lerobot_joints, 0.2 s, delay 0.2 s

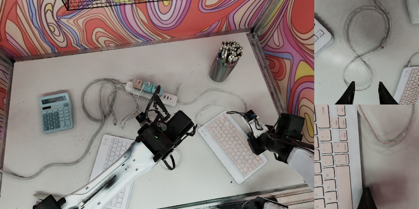R joints -26 83 32 -19 -13 -47, 256 -388 15, 39 6 -92, 37 -92 10, 0. L joints -56 117 97 -58 -5 -85, 266 -48 98, 19 -11 -98, 51 -84 19, 36. Camera 149 -10 792, 35 -5 -94, -15 -99 0
{"right_j1.pos": -25.9, "right_j2.pos": 83.1, "right_j3.pos": 31.5, "right_j4.pos": -19.4, "right_j5.pos": -12.7, "right_j6.pos": -47.2, "right_grip.pos": 0, "left_j1.pos": -55.8, "left_j2.pos": 117.4, "left_j3.pos": 97.0, "left_j4.pos": -57.7, "left_j5.pos": -5.4, "left_j6.pos": -85.5, "left_grip.pos": 39}

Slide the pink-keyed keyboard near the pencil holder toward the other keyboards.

{"right_j1.pos": -9.1, "right_j2.pos": 72.3, "right_j3.pos": 22.6, "right_j4.pos": -20.9, "right_j5.pos": -5.7, "right_j6.pos": -29.0, "right_grip.pos": 0, "left_j1.pos": -56.6, "left_j2.pos": 123.4, "left_j3.pos": 104.6, "left_j4.pos": -59.2, "left_j5.pos": -5.5, "left_j6.pos": -86.5, "left_grip.pos": 40}
